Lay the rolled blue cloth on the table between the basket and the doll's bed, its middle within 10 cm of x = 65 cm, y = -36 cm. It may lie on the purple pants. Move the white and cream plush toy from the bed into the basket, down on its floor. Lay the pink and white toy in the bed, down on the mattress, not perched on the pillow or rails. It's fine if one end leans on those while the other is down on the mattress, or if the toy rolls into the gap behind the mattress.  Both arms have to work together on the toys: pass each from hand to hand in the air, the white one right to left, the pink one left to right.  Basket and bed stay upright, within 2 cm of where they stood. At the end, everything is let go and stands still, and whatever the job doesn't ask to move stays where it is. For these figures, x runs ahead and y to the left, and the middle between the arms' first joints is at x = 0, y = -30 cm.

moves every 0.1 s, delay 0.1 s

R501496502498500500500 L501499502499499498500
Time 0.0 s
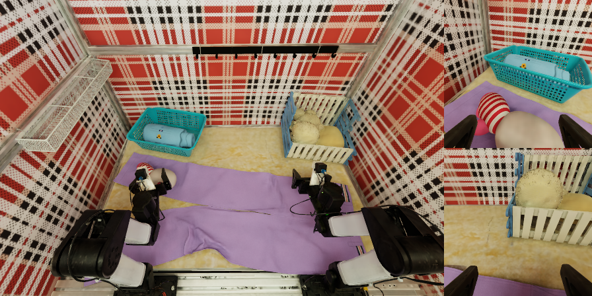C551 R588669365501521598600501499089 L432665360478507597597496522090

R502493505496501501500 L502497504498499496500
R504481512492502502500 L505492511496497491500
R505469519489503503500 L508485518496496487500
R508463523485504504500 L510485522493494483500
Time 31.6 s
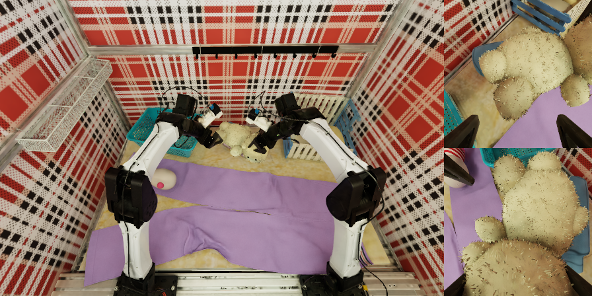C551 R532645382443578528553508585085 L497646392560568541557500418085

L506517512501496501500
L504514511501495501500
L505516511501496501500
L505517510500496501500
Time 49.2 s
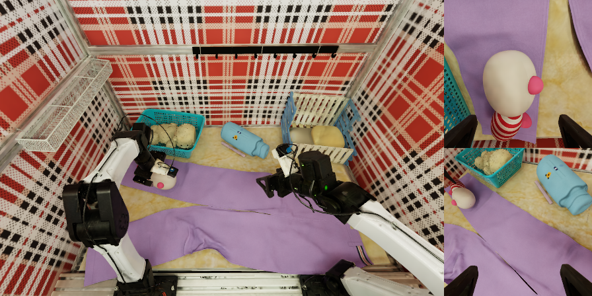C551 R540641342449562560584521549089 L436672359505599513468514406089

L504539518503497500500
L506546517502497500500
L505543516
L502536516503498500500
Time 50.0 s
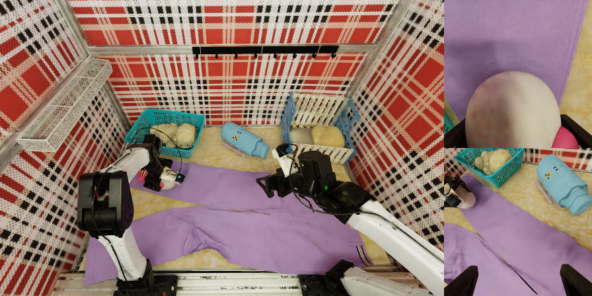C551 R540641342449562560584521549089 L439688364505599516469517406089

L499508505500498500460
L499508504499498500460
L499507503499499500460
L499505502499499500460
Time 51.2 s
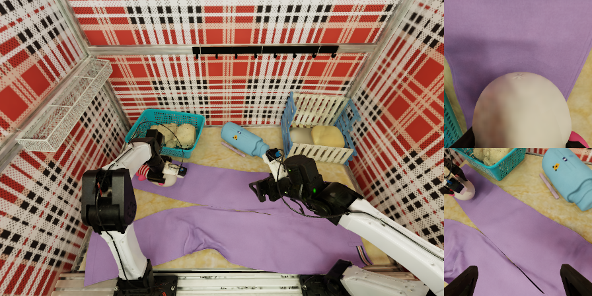C551 R533646340453567557585518549089 L441684367504599516482516403061

R488492512502510500500 L522460495494478490490
R493491510502508501500 L526467495493475489490
R497492508502506501500 L528474495492474489490
R501492508502505501500 L529481495492473489490
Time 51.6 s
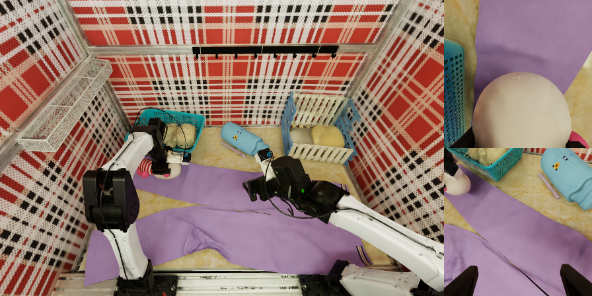C551 R529647341457568560588517545089 L447674370508599514503514401061

R500492507502504501500 L529483496492472489490
R499492507502503502500 L528481498493472488490
R498492506501502502500 L528479500494471488490
R498493505 L528479501495471488490
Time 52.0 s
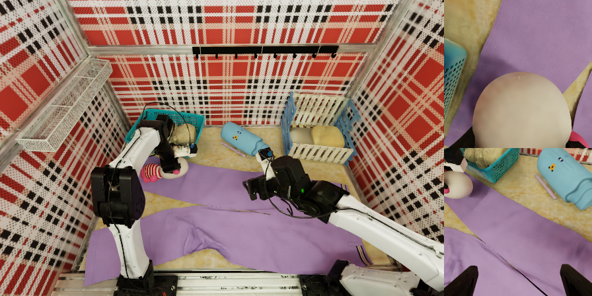C551 R529646342458567561589516543089 L455671370514599509530505405061

R499496503 L529480501495472488490
R501499502 L530480501495472488490
L529479502495472488490
L529479502495472488490
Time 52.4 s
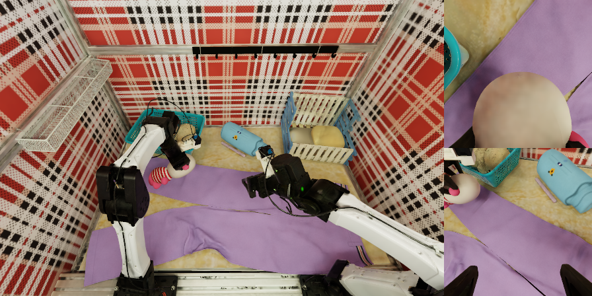C551 R529644343458566562589517542089 L463669371520598509555497416061

L529480503495472488490
L529484503495472488490
L529487504495472488490
L530488505495472488490
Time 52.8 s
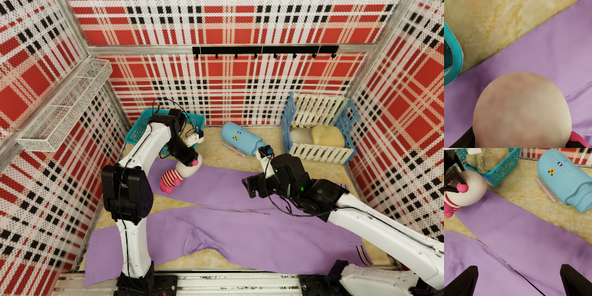C551 R529644343458566562589517542089 L471667372525596509574486435061

L530489508496472488490
L530488509497471488490
L530488511498471488490
L530488510498471488490
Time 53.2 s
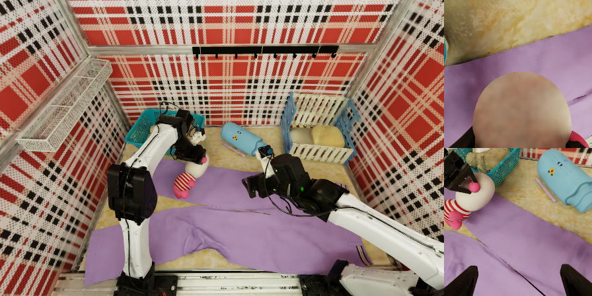C551 R529644343458566562589517542089 L479667373530595510588477459061

L530490509498472488490
L529491508497472488490
L529490509497472488490
L529489510498472488490
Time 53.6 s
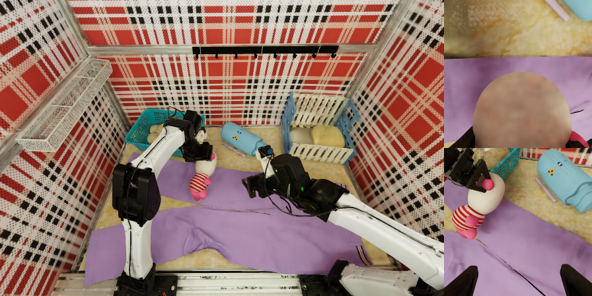C551 R529644343458566562589517542089 L487668375534593514594468485061

L529490510498472488490
L528491509497472488490
L527490511498471488490
L526490512498471488490
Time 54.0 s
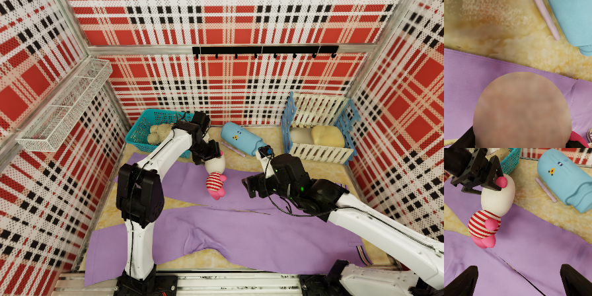C551 R529644343458566562589517542089 L495668376537591519591460512061

L523491512499473490490
L517490511500479492490
L514490511501482493490
L511492510501484494490
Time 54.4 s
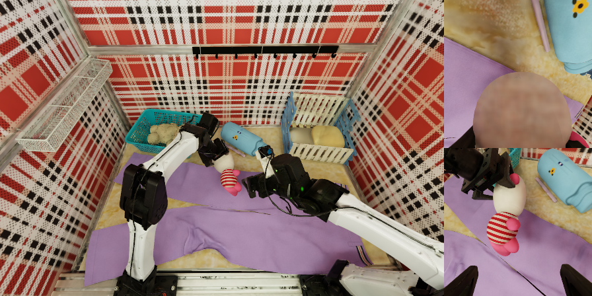C551 R529644343458566562589518542089 L503668377540589524582454535061

L510492509501485495490
L510492508501487496490
L509492507502490496490
L509490508502490496490
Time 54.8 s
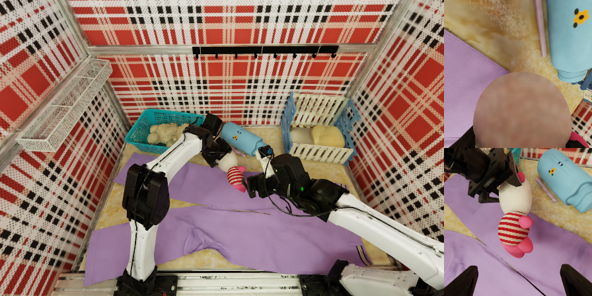C551 R529644343458566562589518542089 L506669378540588526574452547061

L509488508503490496490
L508488508503492497490
L506487508504495497490
L504486508505497498490
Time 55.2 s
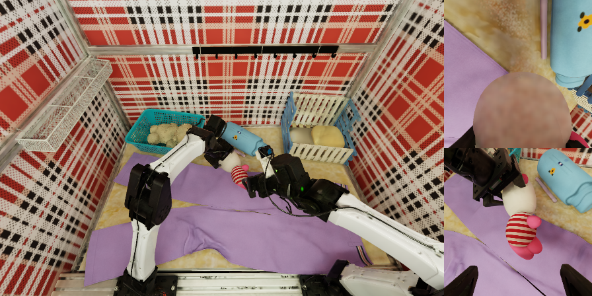C551 R529644343458566562589518542089 L508670378539588527569453555061

L502484509506498498490
L502483509507499498490
L502483508507500498490
L502484507506500498490
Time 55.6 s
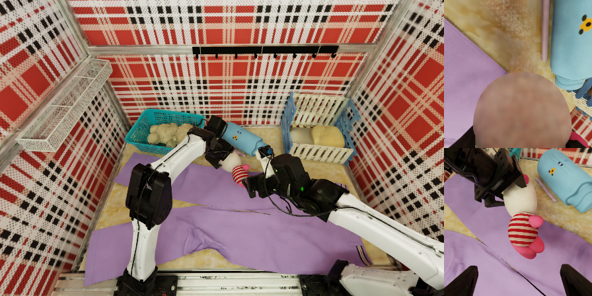C551 R529644343458566562589518542089 L508670379538588528568452556061

L502485504505500498490
L501486502504500499490
L501487501503500499490
L500488500
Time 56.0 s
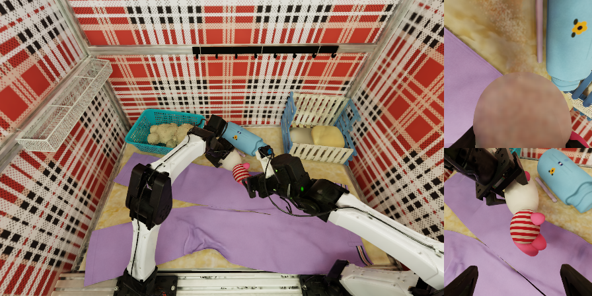C551 R529645343458566562589518542089 L508670380539587531567451555061

L501489500
L500492500
L500497499
hold
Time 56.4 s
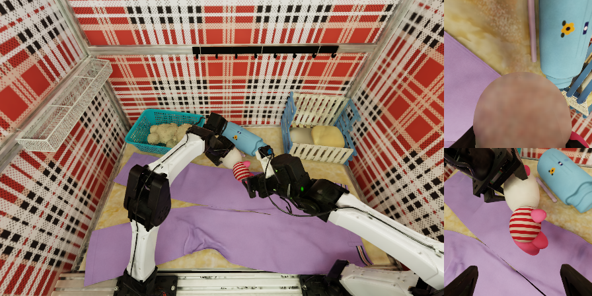C551 R529645343458566562589518542089 L509666381540586533567448554061

L499503498
L500503498
L499503499
L499503499
L499503499
L500503499
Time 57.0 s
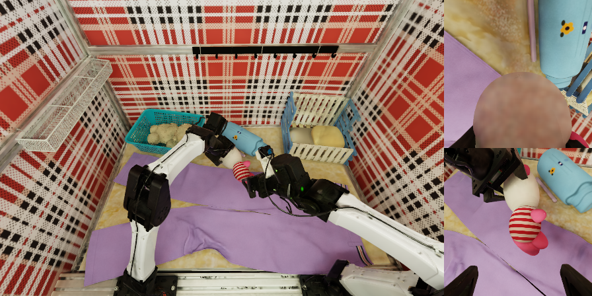C551 R529645343458566562589518542089 L508666381540586533567448554061

L500502500
L500502500
L500502500
L500502500
hold
R495510509500500501500
R490521519500501503500
R486527525500501504500
R484531527500500505500
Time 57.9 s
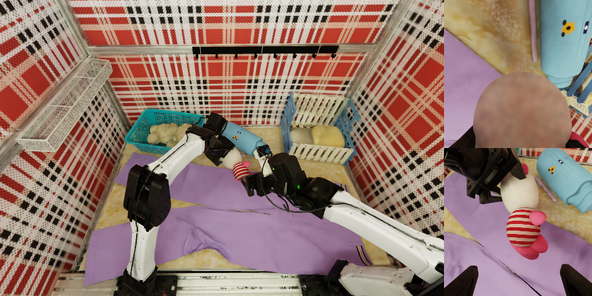C551 R528648346458567561589518541089 L508666380540586533567449554061

R483528526501500506500
R483524525502499507500
R486516518502499506500
R488512515502499506500
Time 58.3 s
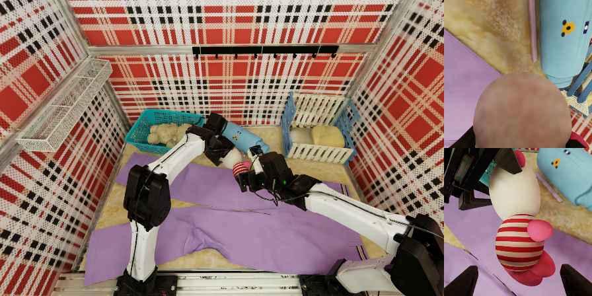C551 R524658354458567561589520540089 L508666380540586533567449554061

R489510513502500506500
R490512513502500505500
R492513511501500504500
R493510509501500504500
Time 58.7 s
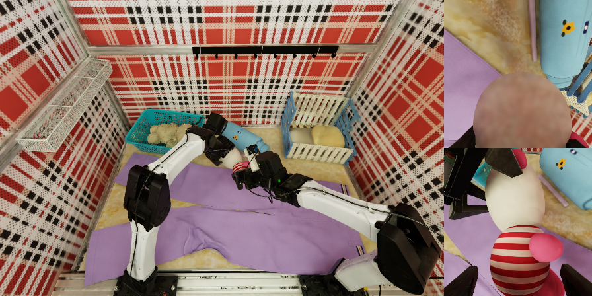C551 R521662358455565561589523540089 L508666380540586533567449554061

R494508507501500504500
R494507506501500504500
R495508506500500503500
R495508506
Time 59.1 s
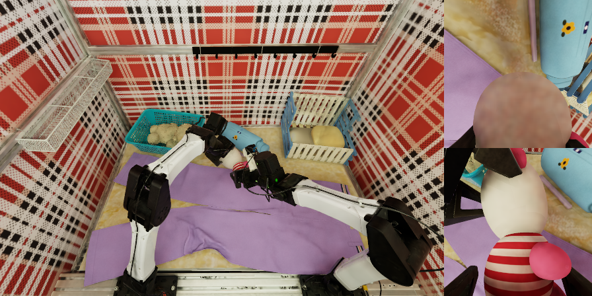C551 R520664361454564561588524541089 L508666380540586533567449554061

R496507505
R496503504501501503500
R496498503501501503500
R497497502501501503500
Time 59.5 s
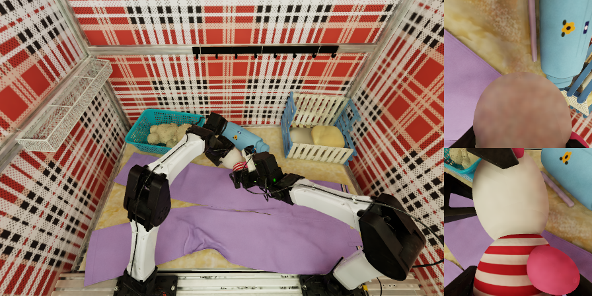C551 R519667362454565560588525540089 L508666380540586533567449554061

R497498502
R497498502
R497499502
R498499501
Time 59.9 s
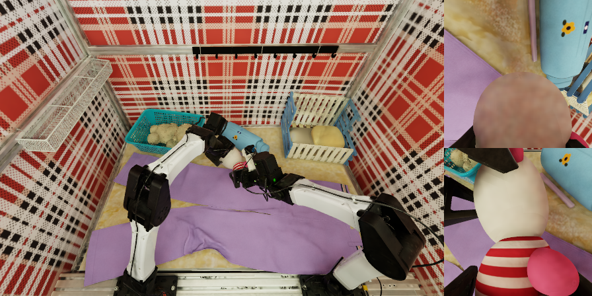C551 R519667362454564561588526540089 L508666380540586533567449554061

hold
hold
R500502499
R500502499
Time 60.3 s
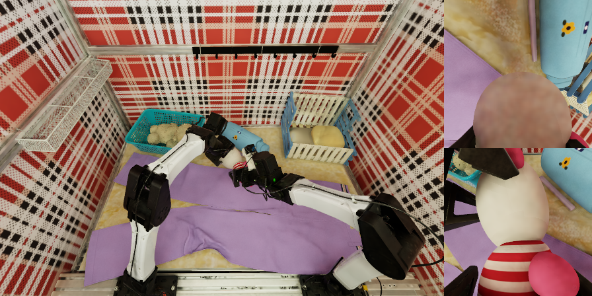C551 R519666363453563562588527540089 L508666380540586533567449554061

R500502499
R501502499
R501502499
R501502499
R500502498
R501502499
R501502499
R501502499
R501502499
R501502499
R501502499
R500502499
R501502499
hold
R501501499500500500460
R500500500500500500460
R500500499500499500460
R500499500501499500460 L501497501
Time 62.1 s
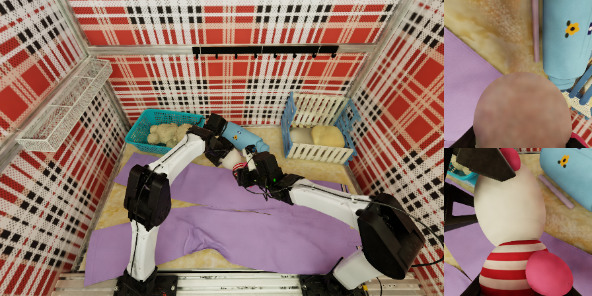C551 R519666363453563562588527538054 L508667380539586532567450555061

R500500499501499499460 L501497501
R499500499501499499460 L501497500
R500500499501499499460 L501497500
L501497501
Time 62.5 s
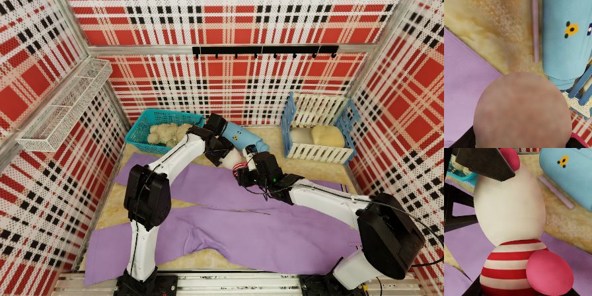C551 R519666363453563562588528538053 L508667380539586532566450555061

L501497501
L501497501
L501497500
L501497501
L501497501
L501497501
L501497500
L501498500
L501498500
L500498500
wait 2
L500499500500501500530
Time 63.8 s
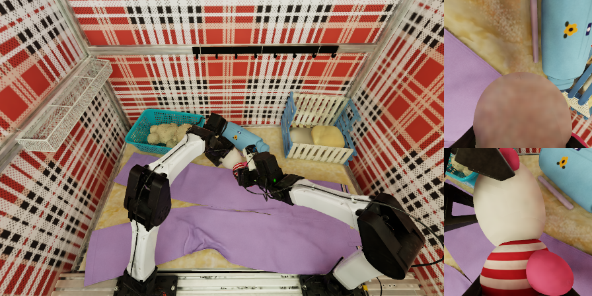C551 R519666363454563562588527538053 L508667381539586533567449555061

L500499500500501500530
L500499500500500500525
R498496502499502503490 L498503499
R498495502498502504490 L498503500
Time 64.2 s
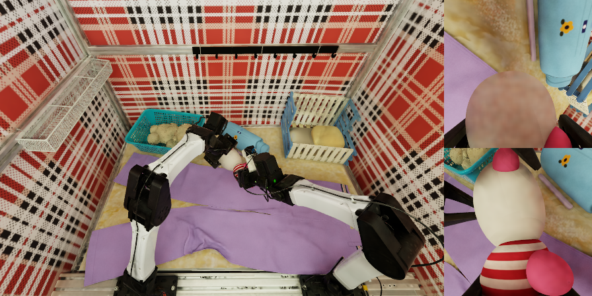C551 R520668362454564562588523541053 L509666381540586533567448553089

R498495502498502504490 L498503500
R497495502499502504490 L493495497
R497495502499502504490 L487488494
R503492502500503503490 L479478489
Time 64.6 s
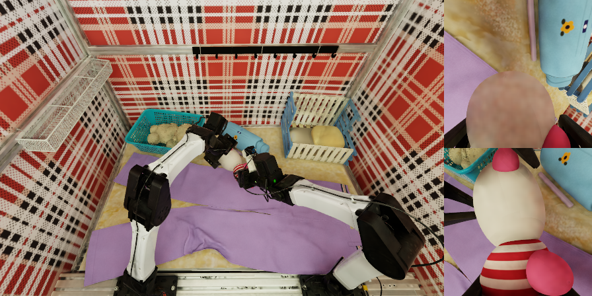C551 R520668362454565561588524540053 L509666380540586532567449553089

R509489503501504502490 L472467484
R513486503502505501490 L466459481
R525478504503507500490 L462468474
R536474504503510498490 L460482468497501501500
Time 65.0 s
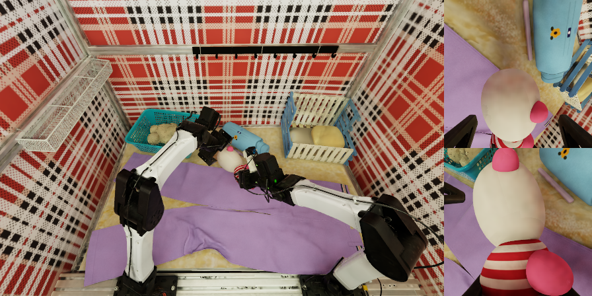C551 R521667361454566560588526539053 L502656378540584535566446553089

R545474504503512497490 L460494464495501502500
R549479507503514496490 L460499464496501502500
R550486509502514494490 L461499464497501501500
R551492510501515493490 L461499464
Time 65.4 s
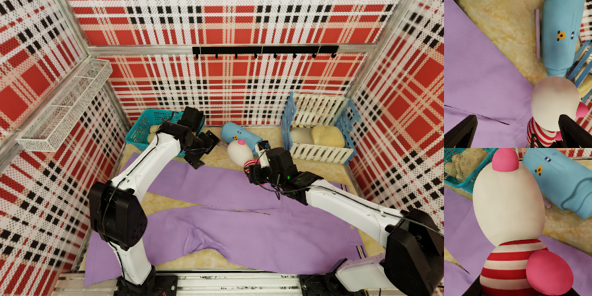C551 R532658361460565565592525531053 L490652370540585534566448554089

R540497508501512494490 L472498473
R540495511502512494490 L473500474
R543493514503513494490 L472502471498502500500
R550491518503515493490 L465504466497502501500
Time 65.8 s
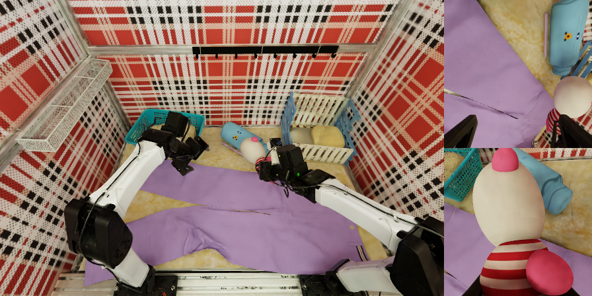C551 R543657363470567568595522520053 L481650363540585535566447553089

R540490516504512494490 L472501472
R539486517505511494490 L480500477
R540481519506511494490 L486503480497502500500
R546478522506513493490 L485507479496501500500
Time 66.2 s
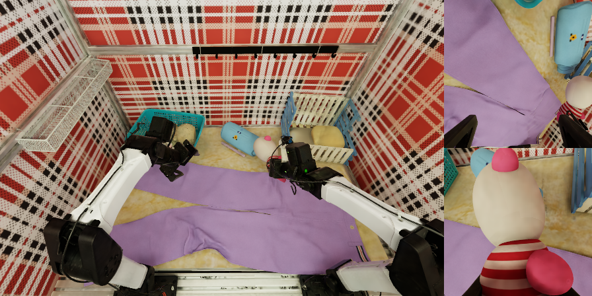C551 R555659366481570569598518509053 L472649357540585536566447553089

R539479520506511494490 L487506482496501500500
R539481519506511493490 L492504485497501500500
R541484518505512493490 L496504489497501500500
R548484521504514492490 L497505489497501500500
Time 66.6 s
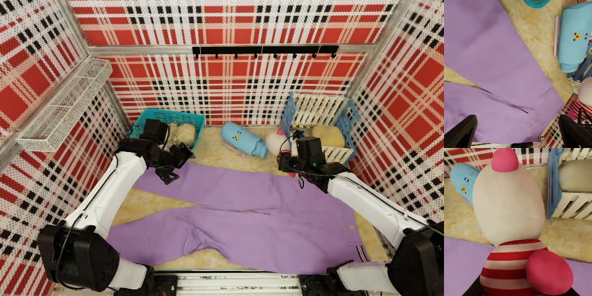C551 R566655371491569571599514499053 L469649355540585535567447553089

R540486519504512493490 L497505490497500500500
R540488519503512492490 L497505490497500500500
R542492518502512492490 L498504492
R548491520502513491490 L498502495
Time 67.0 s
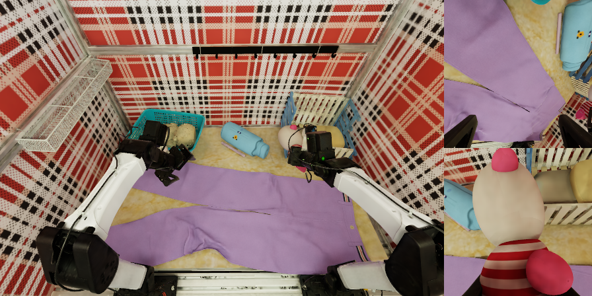C551 R577652375501568573599511488053 L469650353540585533567448553089

R542492518503512492490 L499501498
R539491521503511492490
R539491526502510493490
R541491530502511493490
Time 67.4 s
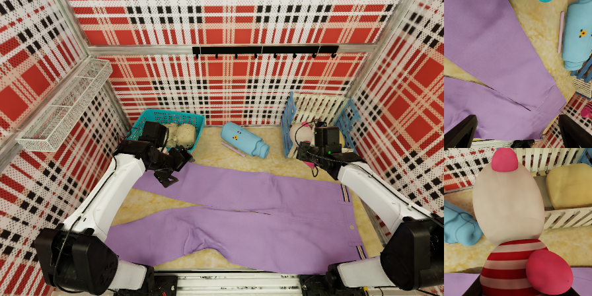C551 R588651379512568572597507478053 L469650352540586533567449554089

R538493537502509493490
R530496541501506494490
R523498546500504495490
R518499533500503496490
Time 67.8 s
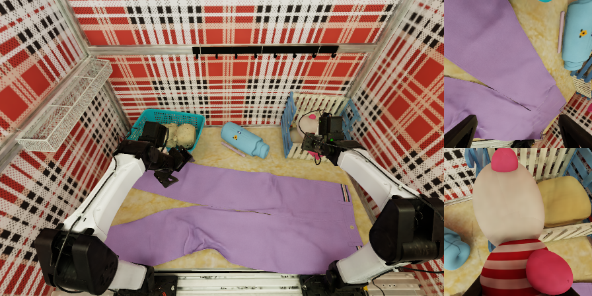C551 R596650390518568571596505471053 L469650352540586533567449554089

R517500532500502496490
R517500535500501497490
R518500546500501497490
R516502535
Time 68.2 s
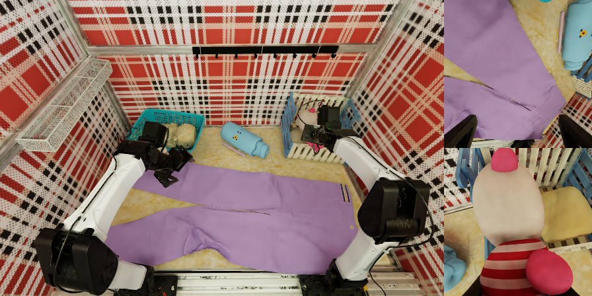C551 R599650401520568570595504470053 L469650352540586533567449554089

R516505533499501497490
R516506534498501498490
R518505545
R516507532498501498490
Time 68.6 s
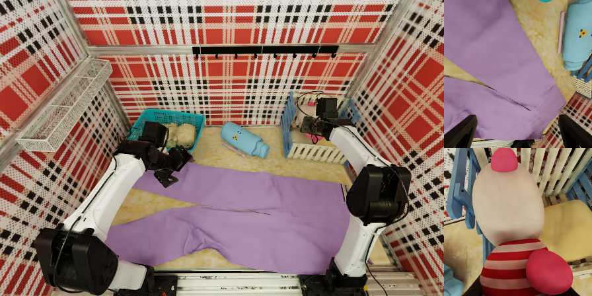C551 R602650413519569570595504470053 L469650352540586533567449554089

R514520524495501498490
R513530521493501498490
R513533525494501499490
R513541520494501499490
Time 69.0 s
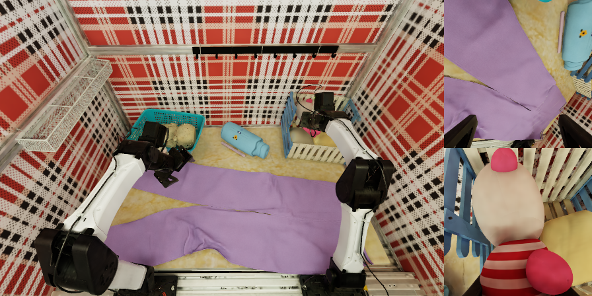C551 R604654423519571568595504470053 L469650352540586533567449554089

R513541513494501499490
R512535509496501498490
R511526510
R511519510500501498490
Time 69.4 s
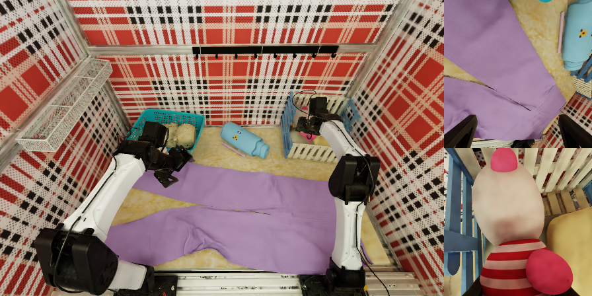C551 R605667426518576562595503470053 L469650352540586533567449554089

R511514511
R511514510
R511513509502501498490
R511511509503501497490
